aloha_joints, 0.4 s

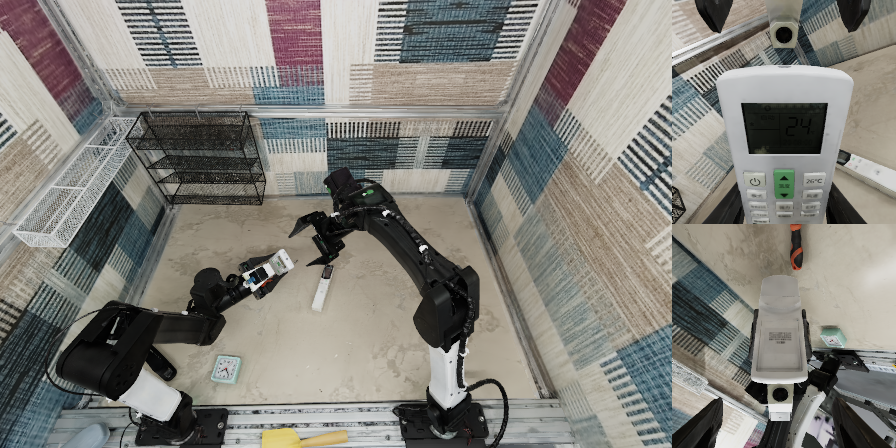R joints 31 111 114 -66 -41 82, 331 18 259, -6 74 -67, -69 -52 -51, 77. L joints -18 91 24 64 33 34, 343 95 167, 62 -78 -7, -69 -51 -52, 54. Camera -114 -61 890, 64 0 -77, -2 -100 -1
[-0.323, 1.595, 0.419, 1.115, 0.570, 0.593, 0.58, 0.545, 1.934, 1.985, -1.152, -0.721, 1.433, 0.83]

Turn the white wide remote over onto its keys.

[-0.324, 1.593, 0.420, 1.099, 0.566, 0.592, 0.45, 0.545, 1.934, 1.986, -1.151, -0.720, 1.434, 0.82]
